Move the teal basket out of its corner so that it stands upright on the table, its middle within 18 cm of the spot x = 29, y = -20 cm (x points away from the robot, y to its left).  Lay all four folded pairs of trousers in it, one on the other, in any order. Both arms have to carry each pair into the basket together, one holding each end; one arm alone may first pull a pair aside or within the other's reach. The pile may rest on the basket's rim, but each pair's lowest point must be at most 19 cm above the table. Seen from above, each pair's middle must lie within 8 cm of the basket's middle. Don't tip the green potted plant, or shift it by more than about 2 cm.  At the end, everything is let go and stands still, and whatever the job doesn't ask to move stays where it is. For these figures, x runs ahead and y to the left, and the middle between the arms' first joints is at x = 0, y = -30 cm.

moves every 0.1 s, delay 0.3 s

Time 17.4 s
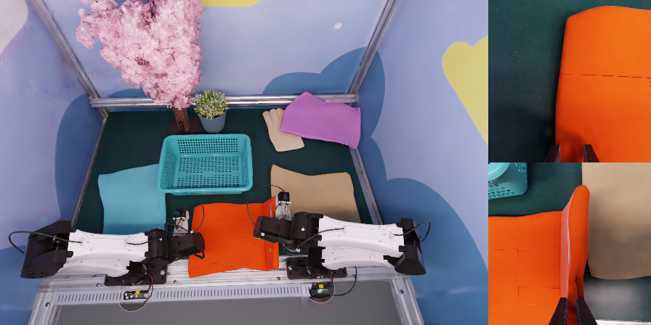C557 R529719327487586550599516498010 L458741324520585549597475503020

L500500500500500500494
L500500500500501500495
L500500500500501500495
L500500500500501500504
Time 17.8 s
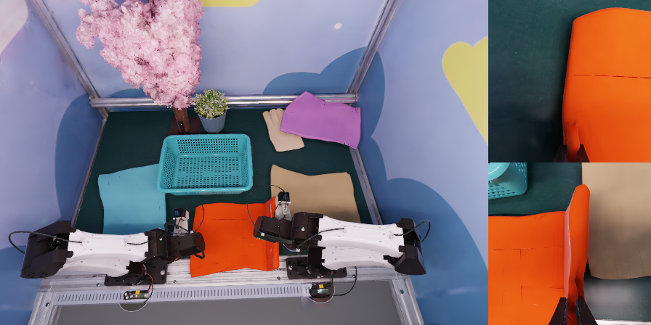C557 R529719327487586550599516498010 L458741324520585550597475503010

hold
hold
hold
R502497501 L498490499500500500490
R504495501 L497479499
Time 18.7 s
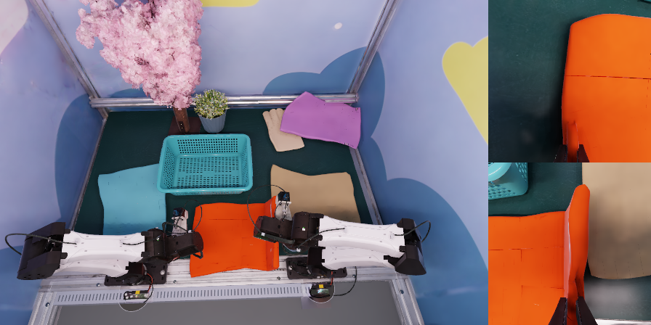C557 R529718327486586550599517498010 L458738324522584550596473503009

R507492500500499501490 L485460498499499503491
R506492499 L486459498499499503491
R503476498500500503490 L486449498500499500491
R501461497501500505490 L485441497501499498491
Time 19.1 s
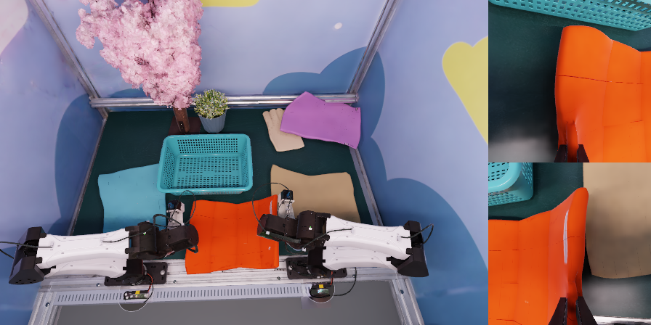C557 R529715327484585551598520498010 L459724324526582551595469502009

R496443496503501508490 L482431496502498496491
R494434494504502509490 L479427494503498496491
R495436496504503507490 L477429497503496496491
R497441500505505505490 L474434501504495496491
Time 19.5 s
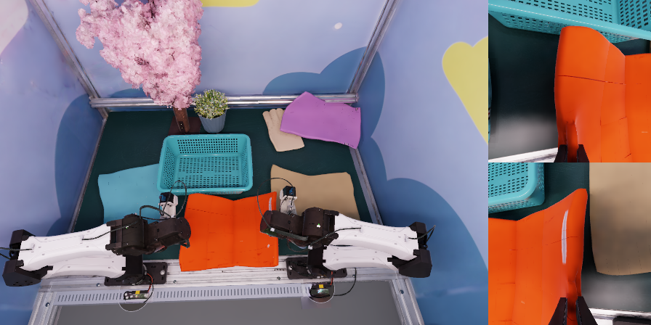C557 R528705327477583551596527499010 L457706323529581551594466501009

R498457513505507501490 L473450514504494499491
R498467523505506499490 L473461524505494501491
R495481543504505496490 L474476544504495505491
R490490555503501492490 L478482555504500506491
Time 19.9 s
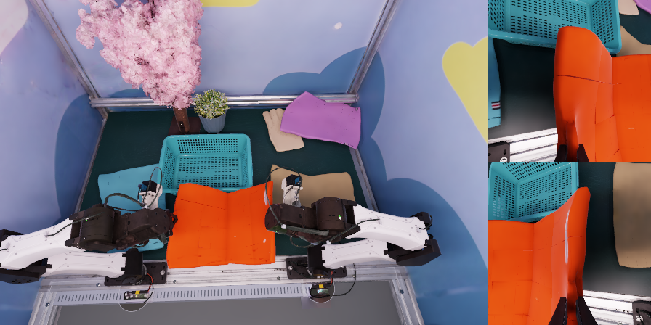C557 R523682324465578552591541501010 L453683321537577552591458499009

R481496565502497491490 L484487565503505507491
R474498568502493491490 L493488570505511506491
R474499571502492492490 L497488575506513505491
R478497573503493493490 L495486578508513505491
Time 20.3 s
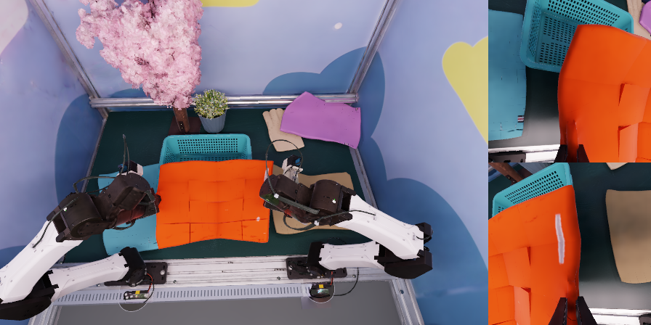C557 R521675338474577558592538491010 L441677335524579556592463512009

R479497576505495494490 L493486580510511504491
R479500578505496494490 L491486581511509503491
R481511574505497496490 L491497577511507501491
R484520570505498498490 L491507573510506499491
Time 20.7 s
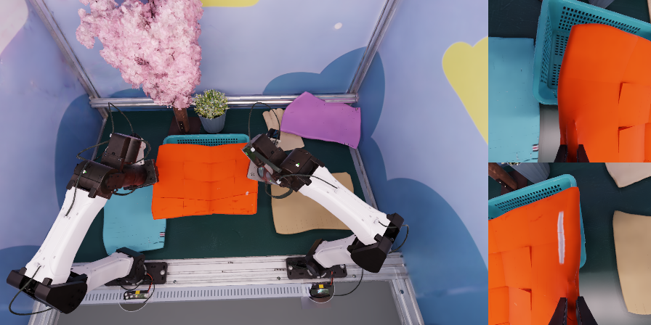C557 R514678357480581555595529492010 L435680354519584551595472511009

R490533554506498500490 L493522557510505498491
R494540542506499502490 L495532545509504498491
R498546528506499502490 L498539530509503498491
R501549521505500502490 L499538524509502497491
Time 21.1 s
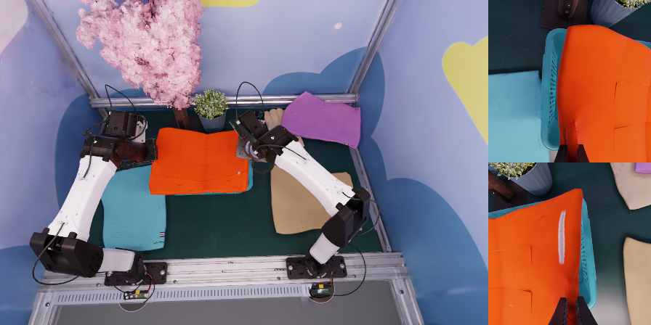C557 R506685380484583554597522495010 L429686378518584551597476506009

R502540519506501502490 L499528520510501497491
R501530518507502504490 L500517520510500496491
R500513518507502504490 L502501520510499496491
R499504516507502504490 L503492519510499495491
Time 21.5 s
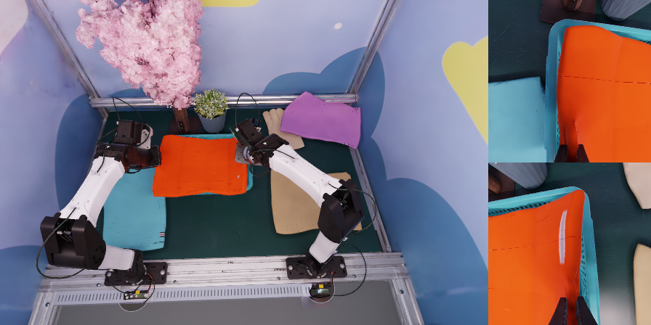C557 R506701385484584553598520497010 L427704382518585549597477503009

R499498515506502504490 L504488518509499495491
R500499512505503504490 L504489515507499495491
R501501510504503503490 L504489513506499495491
R502502510503503503490 L504490512506499495491
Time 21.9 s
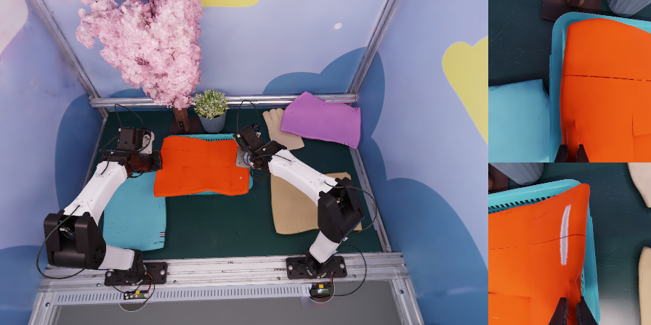C557 R506707386483582554598521498010 L426709384518584552598478502009

R501501508503503502490 L504491511505499495491
R500500506502502502490 L503493509504498496491
R499500503 L502495505502498497491
L502497503
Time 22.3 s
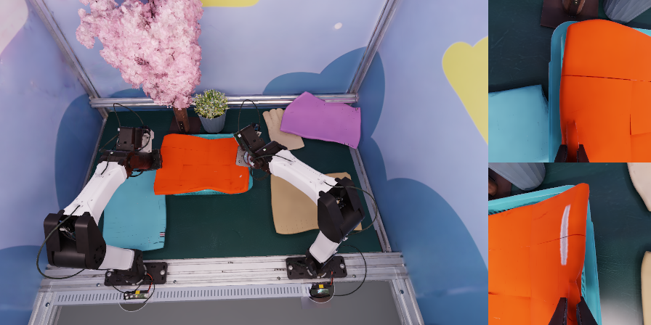C557 R506707388482581556597523498010 L426708385519582555597477500009

L501498502
R501502499 L500498502
R501502499 L500499502
R501503499 L500499502
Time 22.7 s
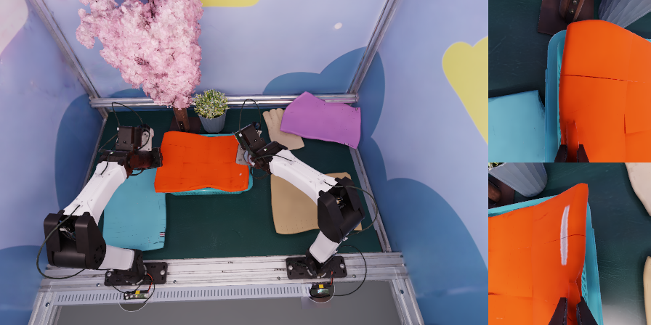C557 R505706389482579558597524498010 L427707387520580556597475500009

R501502499 L500499502
R501502499 L500499502
R501503499 L500498502
R500502499 L500498501
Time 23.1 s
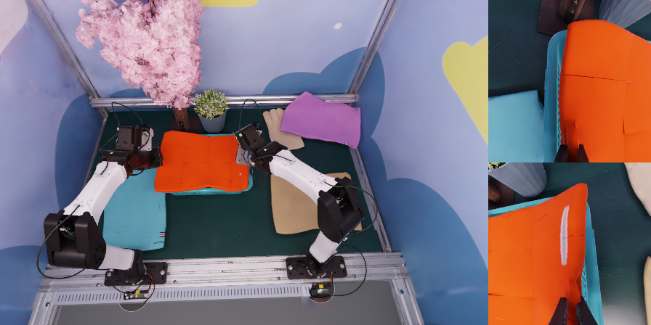C557 R505706389482579558597525497010 L427707387521580557597474501009

R500502499 L499498501
R500502498 L499498501
R500502498 L500498501
R500501498
R500501498
R500501498
R500501498
R500501498500499499540 L499500500500500500540
R500501499500499499540 L499500500500500500540
R501501499500499499540 L500502498499501501540
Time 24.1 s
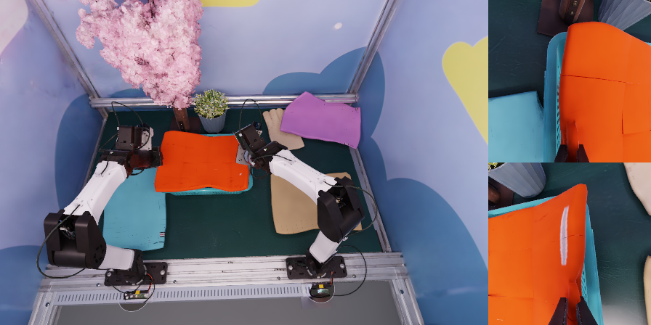C557 R506706390482579558597525496010 L427706387521580557596474501009

R501501499500499499517 L500507493497503502517
R501501499500499499511 L499509492496503503511
L499509492496502502500
L499508492496502502500
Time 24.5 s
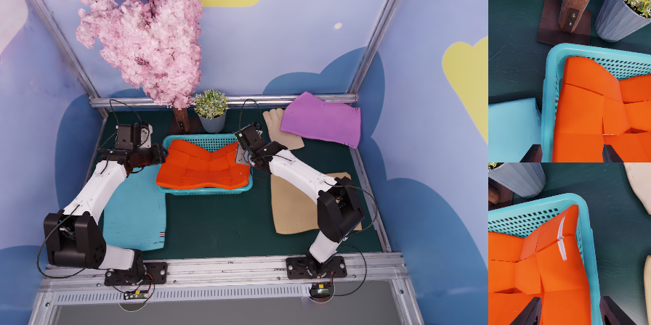C557 R506707390482579558597525496058 L427704389521577560596472502058

L500507493497502502500
L500506495498501501500
L500504497
L499503498
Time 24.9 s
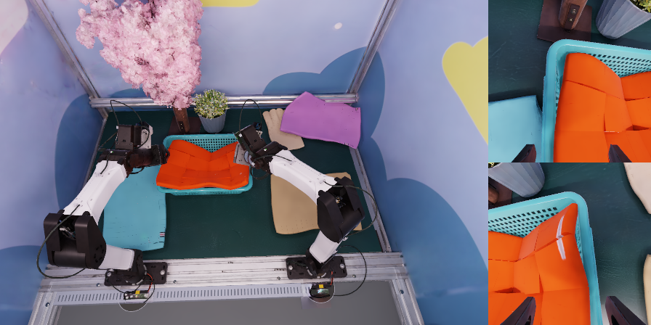C557 R506707389482579558597525496065 L427705388521578558596473502064

R500487500 L500490499
R500475500 L500477499
R505461499 L506462499
R510449500 L512451500
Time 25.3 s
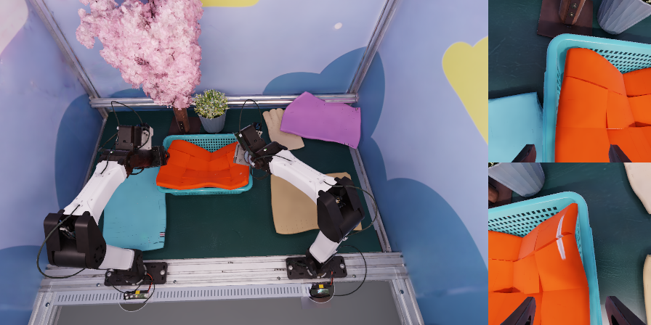C557 R506707389482580558597524496065 L427706387521579557596474501064

R526459493500500497500 L527461495502500502500
R541468487499500494500 L539474489501499503500
R559481480498499491500 L555489483501498504500
R570490476498499490500 L562492483503495505500
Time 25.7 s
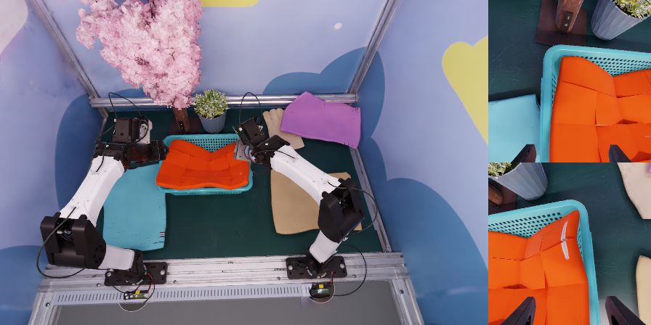C557 R507699389483580557597523496065 L430696388521579558597475500064

R577498472496498488500 L567491486505493505500
R577502471495497487500 L567491490506491504500
R575502473496495487500 L566492493507489504500
R574504473496494487500 L566493492507488504500
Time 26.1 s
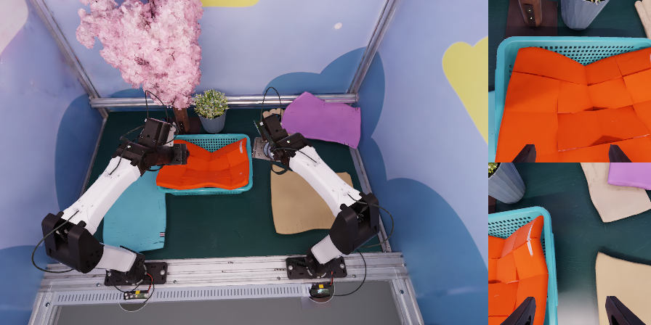C557 R527694385492582557599515493065 L451693381521580556598481492064

R573503472496494487500 L566492492508489505500
R571502474496493488500 L566492491508489505500
R570502474496492488500 L565493490507489505500
R570503475496492488500 L565494489507490504500
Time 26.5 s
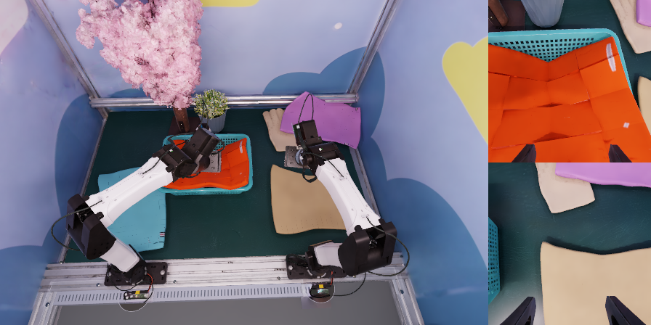C557 R554695378504584553600501490065 L478693376516579559599488490064

R566505476496491487500 L562498489506490503500
R563506478496490487500 L559502488506491503500
R552512484498489489500 L547513490505492502500
R544516491500489490500 L536523491504492502500
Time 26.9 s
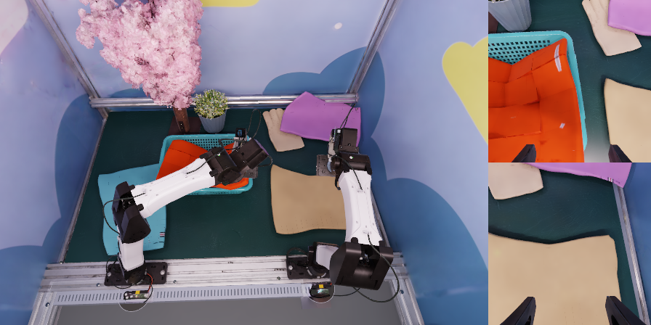C557 R581697370517586549599487488065 L506692372512576564599492491064

R532527497502489493500 L522539494503493504500
R526534501503491495500 L520548497503494505500
R519543505505493497500 L514561500503494506500
R516547509506494498500 L512570502504495505500
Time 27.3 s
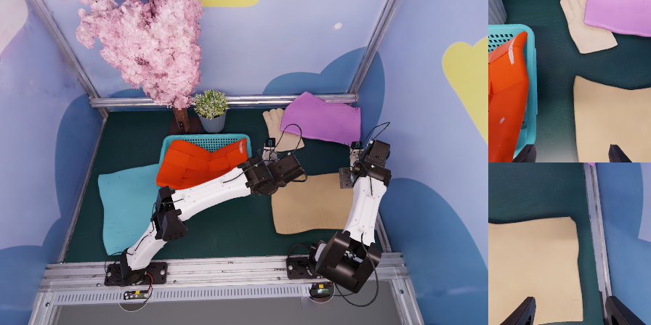C557 R600704362524587543597477492065 L526697367511574567599493492064

R512543512507495498500 L509568502504496504500
R512536514508496497500 L509560502504497501500
R511525516509497496500 L510542504504497497500
R509518516509498497500 L508531505504497496500
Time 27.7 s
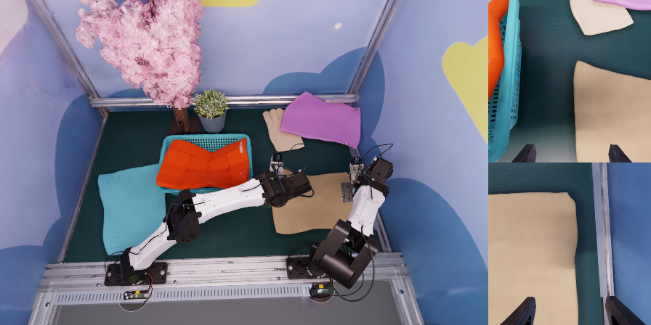C557 R605722358522589541597477497065 L529717366502575567600502495064

R508506515508499497500 L506516505504497496500
R506498513507499498500 L504509504504497497500
R505493511507499499500 L501505504504497498500
R503495508505499500500 L499505503503497500500
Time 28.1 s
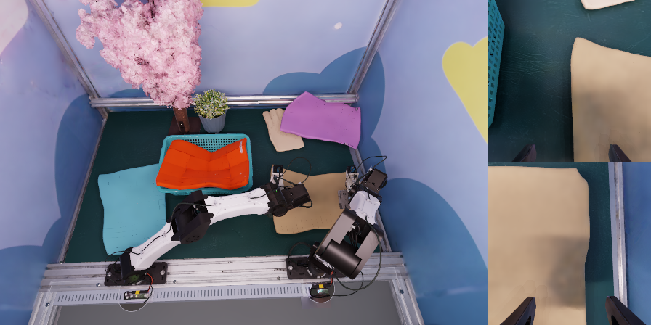C557 R607734359522588542597476499065 L531731366501574567600503495064

R501496506504499501500 L498505502502497500500
R500497505503499501500 L498504502502497501500
R500498504 L499504502502497501500
R500498503 L499503501
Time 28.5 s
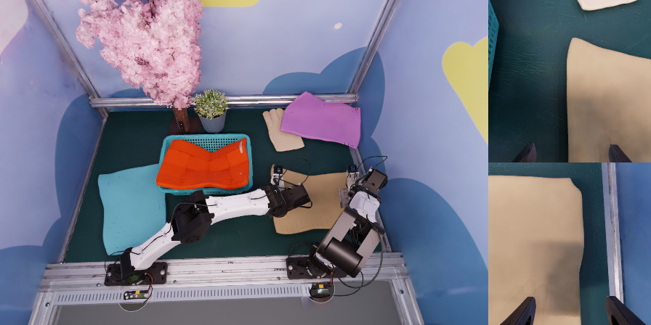C557 R608733361524586545596474499065 L532732367503573568600501495064

R500498502
R501498501 L500496500
R501499501 L500495500
L500496500
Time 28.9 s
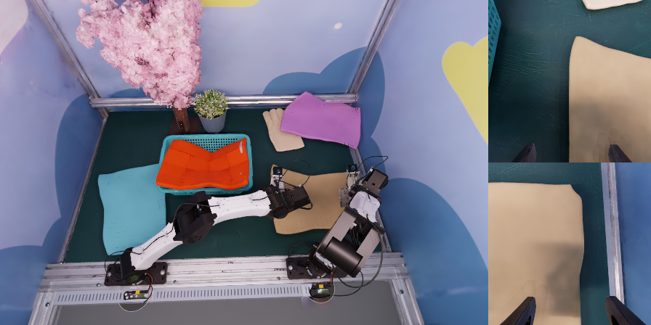C557 R608733362523585547597475499065 L532734367501572569600501498064

hold
R501498501
R501498501
R501498501
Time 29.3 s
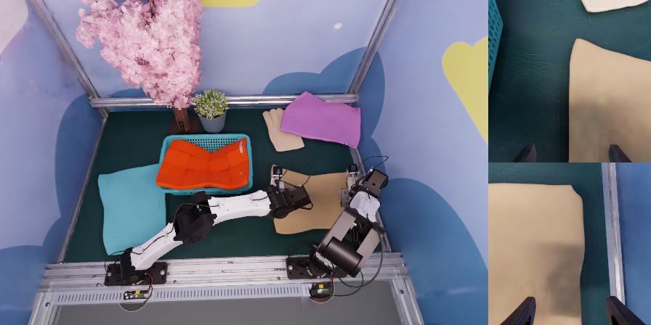C557 R608733362522585548597475499065 L532733367500572570600501498064

R501498501
hold
R501498501
hold
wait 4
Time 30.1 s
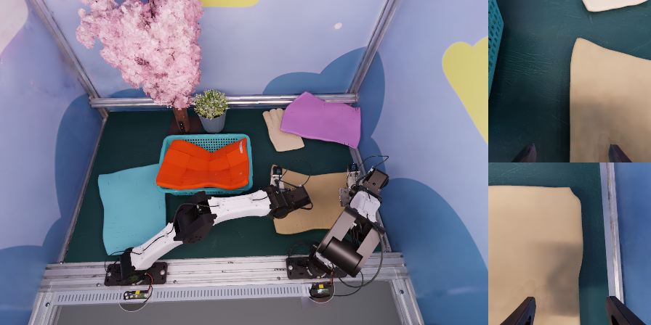C557 R608733362523585548597475499065 L532733367500572570600502498064

hold
R507510502500499500494 L502509500500500499494
R515519505500498500494 L504519499500499499494
R515525505500498500488 L505526499500498499488
R510524506502497499488 L503534498500498501488
R504513506504497498488 L501532498499498502488
R501508503503498498488 L500525499500498502488
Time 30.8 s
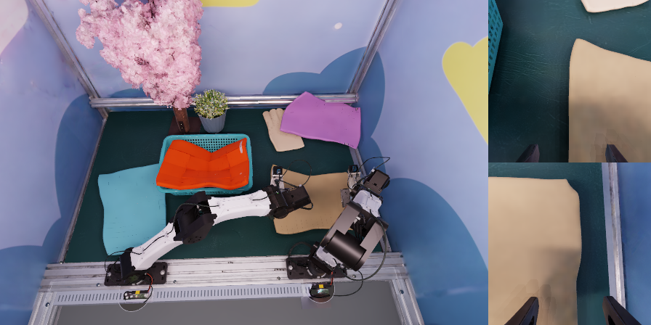C557 R610737362522586546597476499058 L532733367501572570600500498057

R499506499502499499488 L499515500500498501488
R498506498501499500488 L500511501500499500488
R496508496500499501488 L500510501500499500488
R495508495499499502488 L500511501500499501488
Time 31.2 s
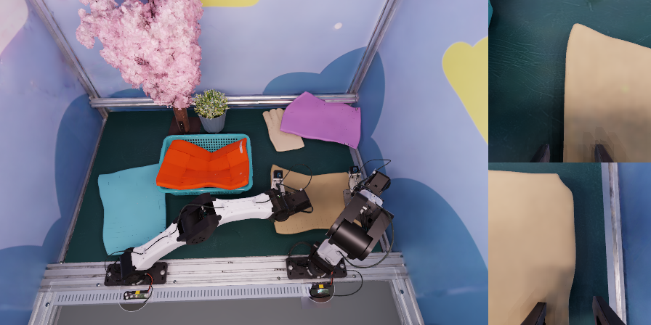C557 R613740365523585548597474500039 L533739367500572569600501499038

R495507495499499502488 L499511500500499501488
R497504497499500501488 L499509500500499501488
R499503497499500501490 L499504500500500501490
R500502498499500500492 L500501500500500500492
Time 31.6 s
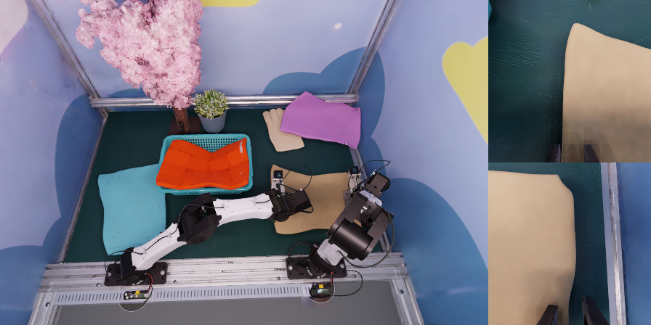C557 R613740364522584549597474501021 L533740367500572569600500500020

R500501499499500500493 L500502499500500500494
R499501499499500500494 L500502499500500500494
R499501498499500500495 L499502500500500500495
R499501498499500500504 L499502500500500500504
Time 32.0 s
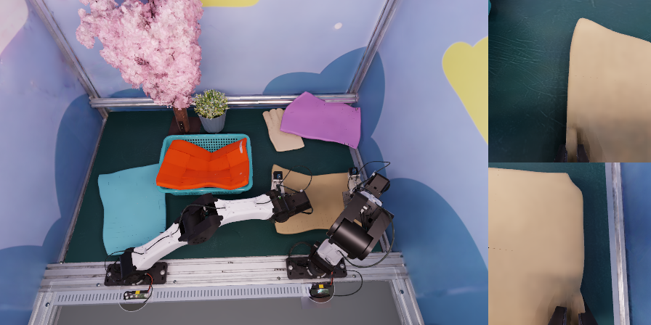C557 R612741364522584549597475501010 L533741367499572570600501500009

R499501498 L499502500
R499501498 L498501500
R499501498
R499501498
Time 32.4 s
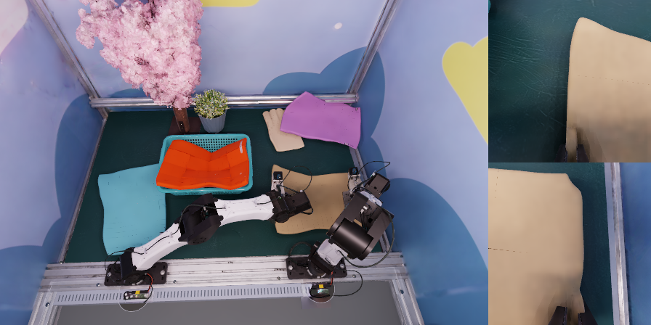C557 R612741364522584549597475501010 L533741367499572570600501501009

R499501498
hold
hold
hold
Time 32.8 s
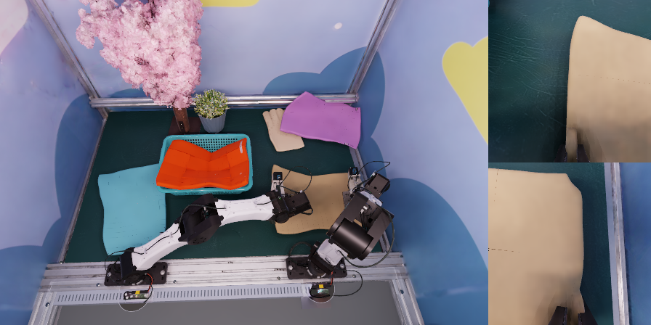C557 R612741364522584549597474501010 L533742367499572570600501500009

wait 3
R497490500500500501490 L502488499499501500490
R496479500 L503477499
R491459502500500504491 L507456500499501497491
R487442505501500507491 L512438501500500493491
R482431509502499511491 L508426505501500489491
R477428511503499515491 L499420507502499487491
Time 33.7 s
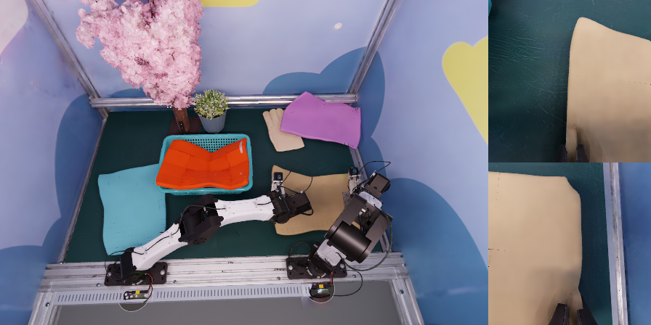C557 R612739363522585548597474500010 L533740366498572569600503500009

R475426512504499519491 L485416510502499487491
R474423515506500520491 L479406515503498484491
R473419517507501521491 L475402519504498483491
R472420518507501522491 L474403520505498483491
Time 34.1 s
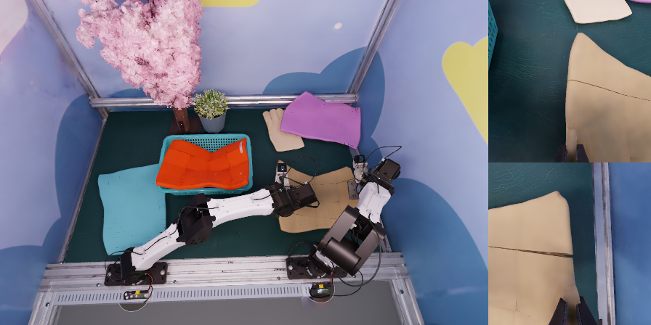C557 R608720364514587548599483501010 L537724366506571570600493499009

R470423517506501523491 L474408518505498483491
R468425516505501524491 L474412517505498484491
R464431515505502522491 L471417517505498485491
R461437516505502521491 L468419517505498485491
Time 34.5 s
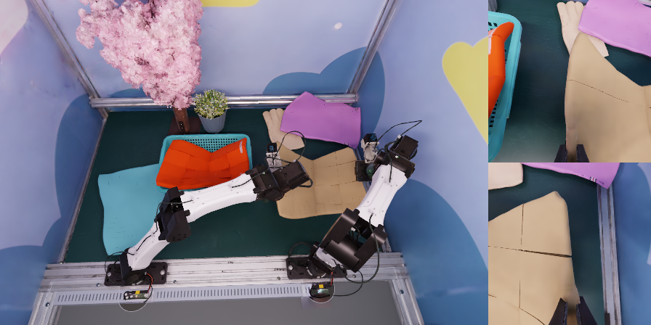C557 R603695369500585552600500502010 L530698370515567572597477501009

R450454516504502517491 L455432516505499489491
R443466518503502513491 L445443517505499492491
R433480521503502510491 L432458519505498496491
R430482522504503506491 L429465522505498497491
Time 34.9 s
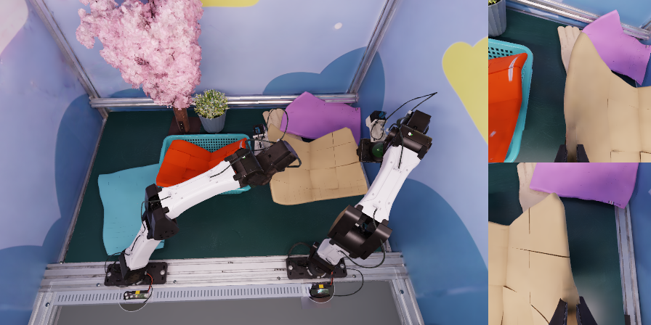C557 R593675373485582555599516502010 L523680374521564574594467502009

R431482522506505502491 L428471525507498497491
R434485523506507501491 L429471526508498497491
R436489525505509501491 L429469527509498497491
R437490526505510502491 L430467528511498497491
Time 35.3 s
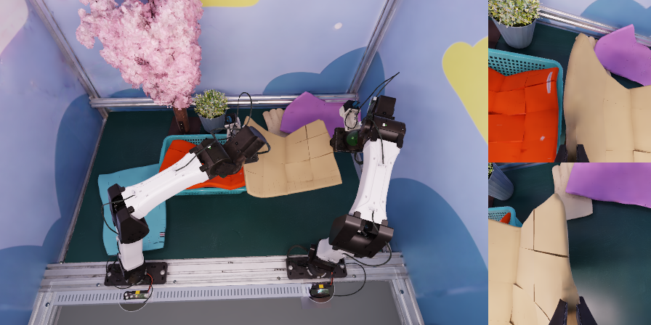C557 R570671378474581552596525508010 L501675377518566573595470504009

R437491527505510502491 L430468527511498497491
R436491529504509503491 L429469527512498498491
R434490530505509503491 L430470528512499498491
R433488530507508504491 L431472528513499499491
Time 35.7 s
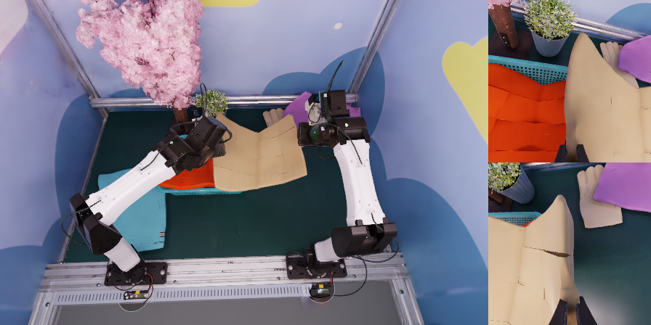C557 R545670383475581553597523511010 L476675382513568572597475506009

R435496527507508504491 L435481527513500498491
R437503526506507504491 L439489527513501497491
R449515522505507504491 L453500524513503496491
R459521520506506505491 L466505523514504496491
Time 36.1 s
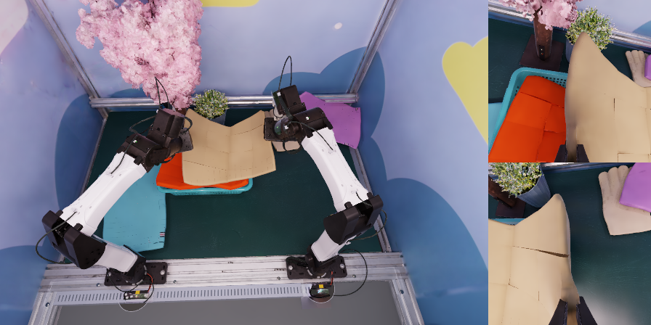C557 R522673389476581554597522510010 L451676387508569572597478510009

R476534516506506505491 L484515520515505496491
R486545515507506505491 L493522519516505496491
R491543515508505506491 L498521518516504496491
R492529516511504508491 L500515519517502496491
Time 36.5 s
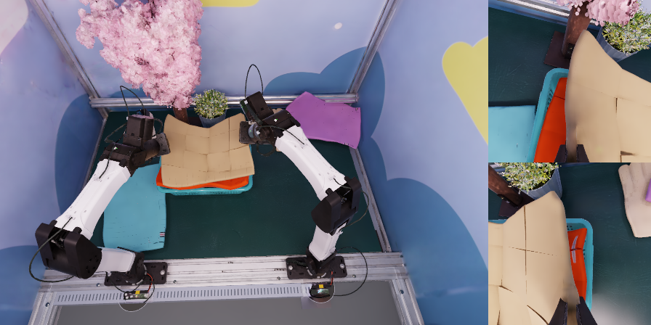C557 R507682392478582553597521509010 L433686389506571570597479513009

R490507519515504510491 L500500522518500496491
R489496521515504511491 L497495522517498496491
R489485519513504510491 L498485521515498496491
R489481517511504509491 L498483518513498496491
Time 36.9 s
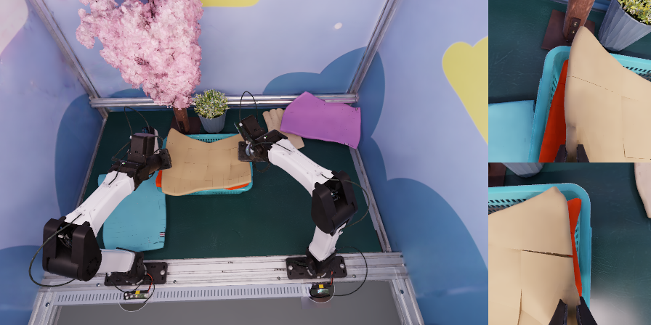C557 R507708391483586548598516507010 L431707388511571570597478507009

R490481513509503508491 L499482515510498497491
R491482512508503508491 L499482513509498497491
R491481511507503508491 L499483513508498497491
R491481511507503507491 L498483512508498497491
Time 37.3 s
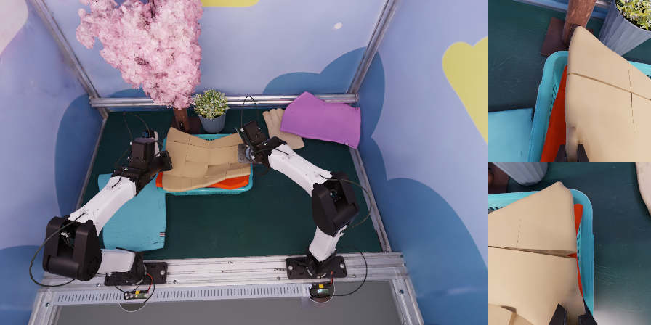C557 R507710393481583553598518507010 L431709390511566574597477506009

R492482509506503507491 L499484511507498497491
R493483508505503506491 L500486509506499498491
R494486506504502505491 L501489507504499498491
R494489504503501504491 L501491505503499498491
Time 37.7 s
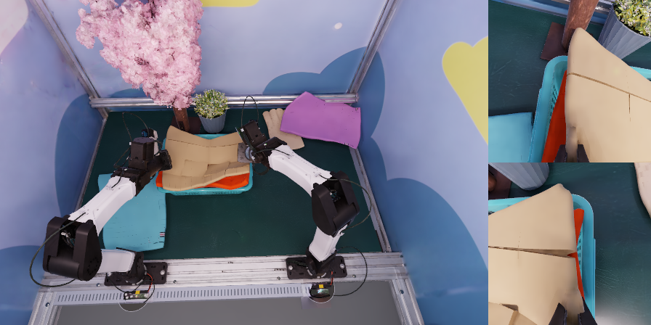C557 R506710394480581555598519507010 L431708391511564576597476506009

R495491504502500503491 L501493504
R496492503502500502491 L501494503
R496495502 L501496502
R497498500 L501498501
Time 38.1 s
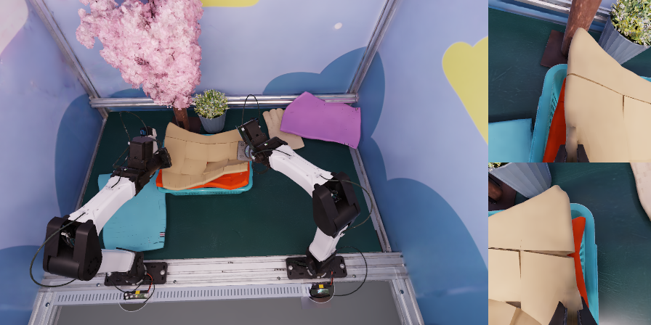C557 R505708395479579558597522505010 L430706393511561578597475506009

hold
hold
L500502499
L500502499
